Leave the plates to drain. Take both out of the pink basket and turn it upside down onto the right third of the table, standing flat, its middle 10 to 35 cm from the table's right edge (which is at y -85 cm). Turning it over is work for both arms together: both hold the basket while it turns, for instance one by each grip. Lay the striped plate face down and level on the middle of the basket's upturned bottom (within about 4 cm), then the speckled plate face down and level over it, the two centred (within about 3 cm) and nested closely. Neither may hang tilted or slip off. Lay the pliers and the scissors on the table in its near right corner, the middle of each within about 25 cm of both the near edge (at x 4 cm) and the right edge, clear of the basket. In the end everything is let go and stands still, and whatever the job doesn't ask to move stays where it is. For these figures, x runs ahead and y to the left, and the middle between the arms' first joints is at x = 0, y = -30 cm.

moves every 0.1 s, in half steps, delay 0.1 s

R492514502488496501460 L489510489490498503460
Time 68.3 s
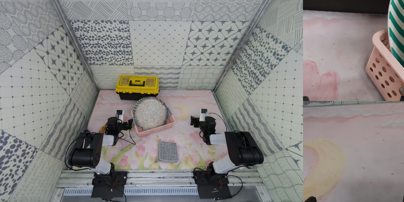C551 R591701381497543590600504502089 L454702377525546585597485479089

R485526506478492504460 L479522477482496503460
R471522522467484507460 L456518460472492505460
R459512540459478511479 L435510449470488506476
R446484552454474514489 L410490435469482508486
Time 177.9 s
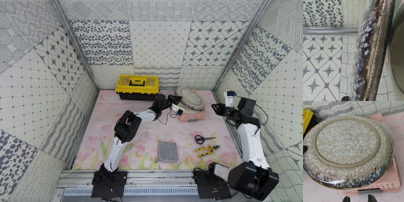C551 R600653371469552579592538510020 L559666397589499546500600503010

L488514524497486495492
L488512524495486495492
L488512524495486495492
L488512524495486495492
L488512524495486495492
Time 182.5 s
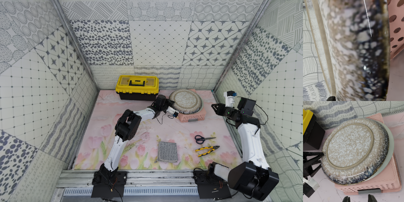C551 R600653371469552579592538510020 L548694405572541556465591478036

L520456428492526494500
L503450417488526495500
L490448409484526496500
L482424401484526496500
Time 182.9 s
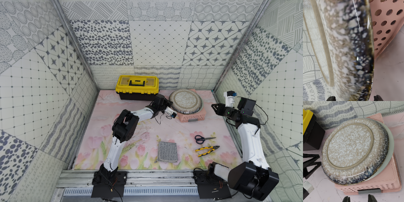C551 R600653371469552579592538510020 L543693403569546556460589476036

L477402397484528494500
L475390391487528491500
L477388390489528489500
L494414398488528487500
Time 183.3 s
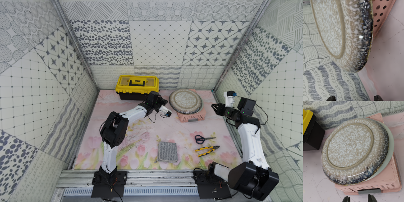C551 R600653371469552579592538510020 L530680396566550556457587474036

L511440408488528487500
L531472421486528487500
L542492431486528487500
L549494437486528485500
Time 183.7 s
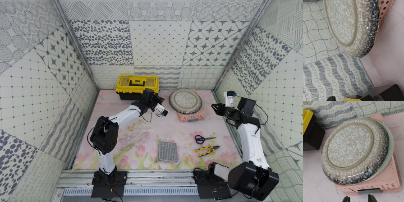C551 R600653371469552579592538510020 L524671392566550556457587475036

L550490439488528485500
L550486441490528484500
L550484441490528484500
L544482449491524484500
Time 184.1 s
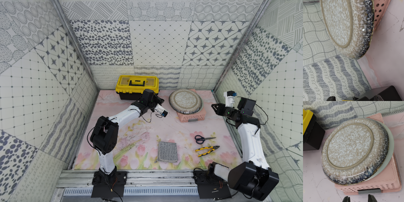C551 R600653371469552579592538510020 L524672391567551555456586473036

L540480456492522486500
L532484465494518487500
L521490478495514491500
L513494486496508493500
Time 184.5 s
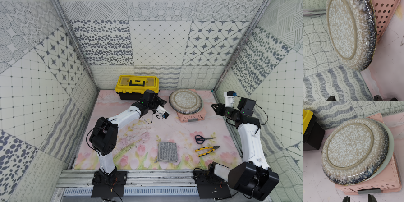C551 R600653371469552579592538510020 L528670386573549548458587474036

L507498494499504496500
L504498499
hold
hold
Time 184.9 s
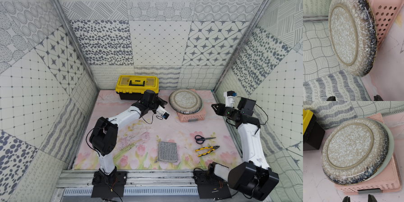C551 R600653371469552579592538510020 L529670384575548545459588474036

hold
L501498504
hold
hold
hold
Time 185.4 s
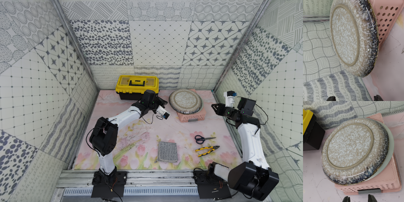C551 R600653371469552579592538510020 L530669384575548545460588474036

hold
hold
L505500511501502498470
L512498522504506493470
L524506545507510488486
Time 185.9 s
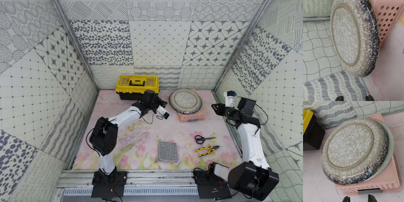C551 R600653371469552579592538510020 L530669384575547546460588475021

L535516567510514483500
L535544594511518480500
L529566608511518480500
L521578608511518480500
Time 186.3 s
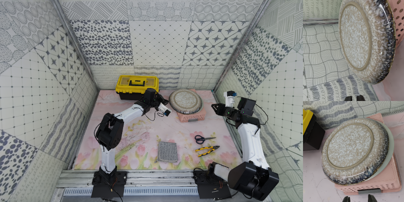C551 R600653371469552579592538510020 L535672394581539543466592480004

L515584604514516482500
L515578581510514485500
L517574564510512489500
L525556541506510492500
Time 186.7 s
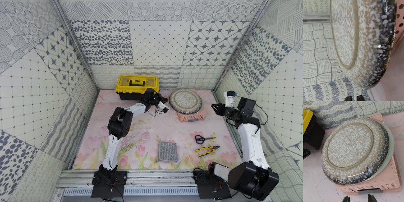C551 R600653371469552579592538510020 L536686409586532540472595484004

L530544525505506495500
L530532513
L529528509
L533528506
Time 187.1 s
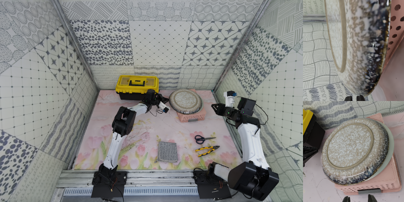C551 R600653371469552579592538510020 L539690413587528540475596488004

L533530506496502501500
L529532507
L525534508495498503500
L520540507493498504500
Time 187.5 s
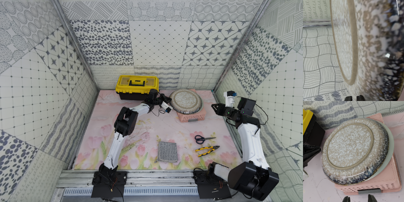C551 R600653371469552579592538510020 L545688412589525538476597491004

L519544507491498505500
L514546507491498505500
L508546506489498505500
L505546505489498505500
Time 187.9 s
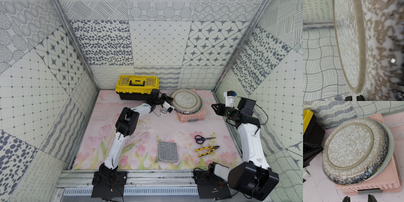C551 R600653371469552579592538510020 L548688412589524538477597492004

L504544507491498505500
L502546506491498505500
L502546506491498506500
L502546506491498506500
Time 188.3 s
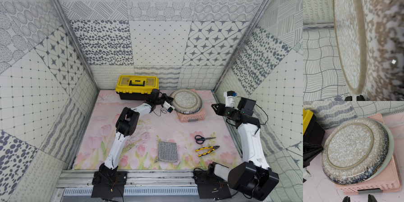C551 R600653371469552579592538510020 L548688412589525538477597492004

L501542504491498505500
L500532500493498504500
L498532499493500504500
L497532497493500504500
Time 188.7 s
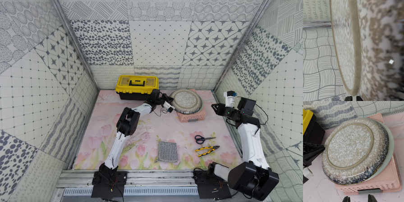C551 R600653371469552579592538510020 L548689413589525539477597491003

L497530497493500504500
L497530495491500506500
L497530495493500506500
L497530495493500506500
L497528495493500504500
L497526497493500504500
L497526497493500504500
L497526497493500504500
L497524495493500504500
L497524497493500504500
L497524497493500504500
L497524497493500504500
L497524495493500504500
L497524497493500504500
L497524495493500504500
L497524495493500504500
L495522495493500506507
L494518493491500506507
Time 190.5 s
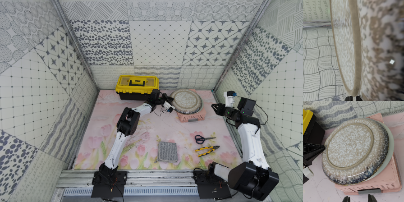C551 R600653371469552579592538510020 L549689414589524539477597492004

L488504495491500506505
L482492494493502504500
L464486495495502503500
L447480496
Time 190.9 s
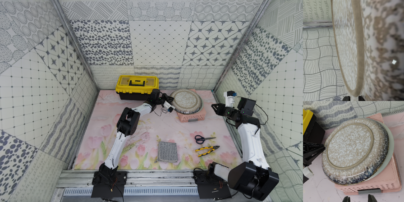C551 R600653371469552579592538510020 L549689414589524539477597492007

L437490496497502503500
L432496502
L454506500502500501500
L482496494508502498500
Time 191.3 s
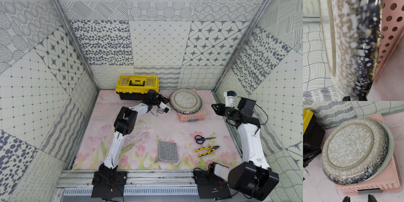C551 R600653371469552579592538510020 L539697414587532538473595482008

L509450502522506490500
L518420512529506484500
L517398518533504483500
L518390520535504482500
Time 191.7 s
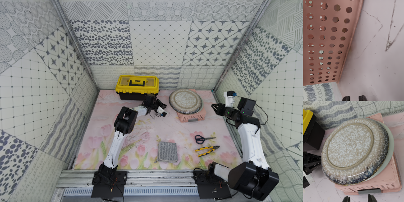C551 R600653371469552579592538510020 L536709411585541534467591473008

L518388522535504482500
L518384522537504482500
L517384524535504482500
L517384524535504482500
L516388523535504482500
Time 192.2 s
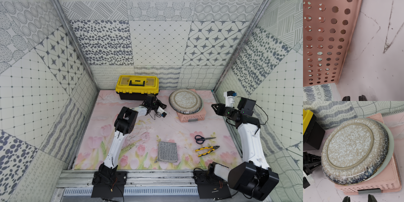C551 R600653371469552579592538510020 L536710410585541534467591473008

L514390523533504483500
L513396519529504484500
L510410516525502485500
L507434512518502489500
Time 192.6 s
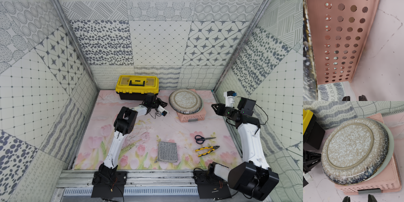C551 R600653371469552579592538510020 L537702412587534537471594482008

L503470505509500494500
hold
L498518499
L497522497495500503500
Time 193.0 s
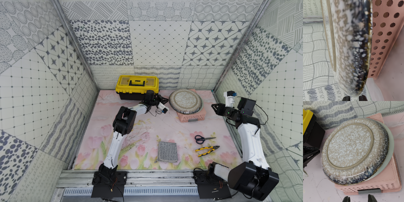C551 R600653371469552579592538510020 L538693414588526538475596490008

L497522497495500503500
L497522497495500503500
L497520497495500503500
L497520497494500502500
L498520499494500502500
L498518499
L498518499
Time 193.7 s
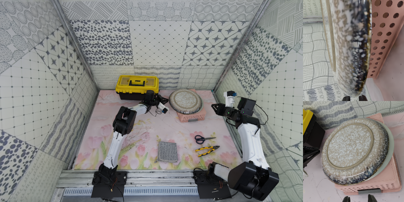C551 R600653371469552579592538510020 L538693414588527538475596490008

L499516498
L498516499
L498514501
L500514500
L502514499
L506514500
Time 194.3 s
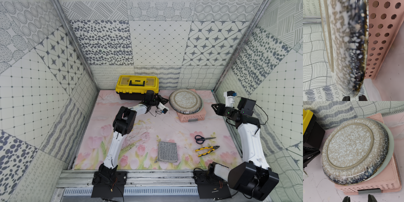C551 R600653371469552579592538510020 L538694413588527538475596489008

L509512502499498502500
L515508502
L521502503
L528496505
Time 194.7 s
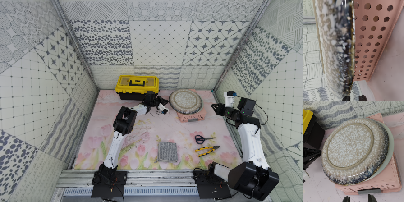C551 R600653371469552579592538510020 L539697413588529537474596487008

L529490509
L531486508
L536488505
L541488499
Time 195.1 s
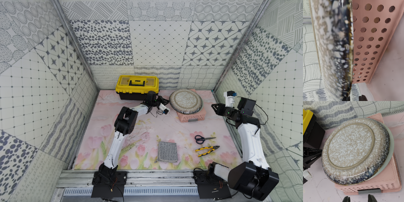C551 R600653371469552579592538510020 L541697414588529538474596486008

L543490499
L540492495
L538494494
L531498494
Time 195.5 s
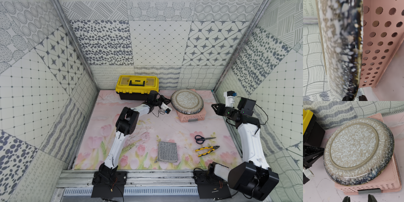C551 R600653371469552579592538510020 L544695414588528538475596488008

L528500495
L524500496
L524500496
L523502494
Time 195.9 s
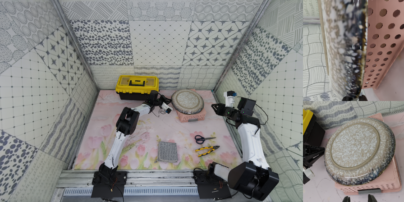C551 R600653371469552579592538510020 L545695414588528539475596487008

L523502494
L521502492
L513504494
L507504496
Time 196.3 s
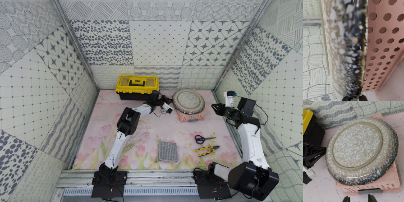C551 R600653371469552579592538510020 L547695414587528539474596488008

L505504497
L503504495
L503504495
L503504495
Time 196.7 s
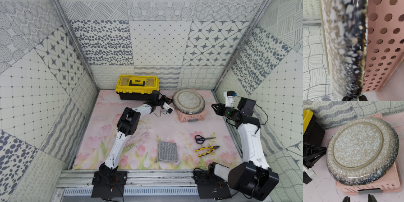C551 R600653371469552579592538510020 L547695414587528539474596488008

L503504495
L503504495
L501504496
L501504496
L501504496
L501504496
L497502495499504498537
L492498492501504498537
L467496494500500500519
L434488509501494502500
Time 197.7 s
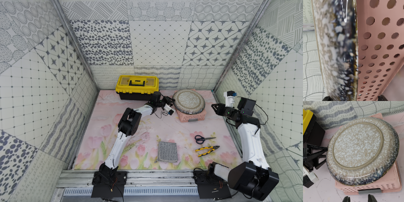C551 R600653371469552579592538510020 L550697411589529536474596488044

L411474499494488510500
L397456494492482515500
L394418485496478516500
L396372489507476511500
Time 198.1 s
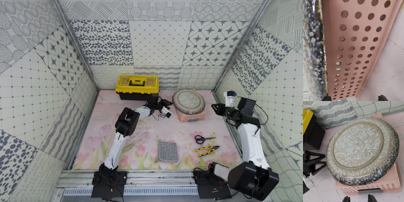C551 R600653371469552579592538510020 L543702405586538533468592479045

L408354504518478504500
L421358515523480500500
L437400527520482499500
L446440529515484500500
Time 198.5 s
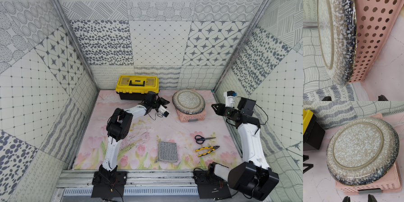C551 R600653371469552579592538510020 L536688399584540537466591477045

L451456532513486501500
L453452533515486500500
L453446535516486498500
L460446529514488498500
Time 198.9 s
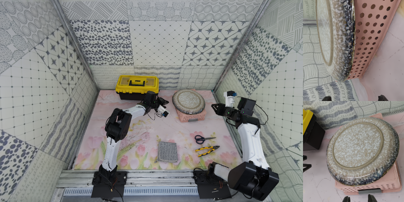C551 R600653371469552579592538510020 L534688400582542539465591476045

L477448521514494496500
L494466510510498497500
L505488503
L506500500
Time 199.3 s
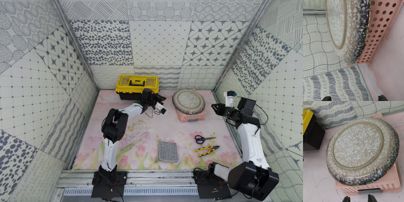C551 R600653371469552579592538510020 L529682403580539545467592480045

L504500501
L504500501
hold
hold
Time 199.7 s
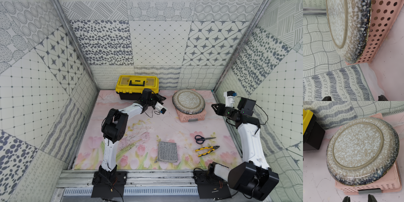C551 R600653371469552579592538510020 L529682403580539545467592480045

hold
hold
hold
hold
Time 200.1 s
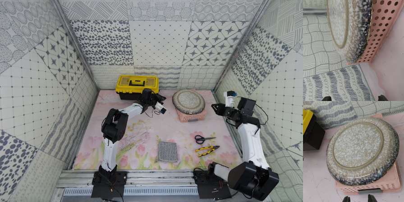C551 R600653371469552579592538510020 L529681404580538545467592481045

hold
hold
hold
hold
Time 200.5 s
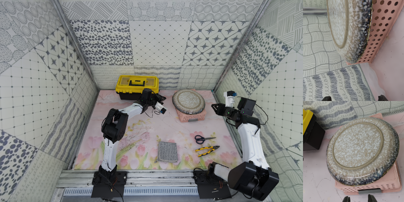C551 R600653371469552579592538510020 L529681404580538545467592481045

hold
hold
hold
hold
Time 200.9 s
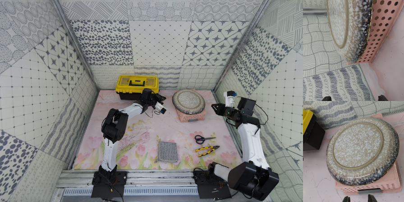C551 R600653371469552579592538510020 L529681404580538545467592481045

hold
hold
L501504502
L500504500
done
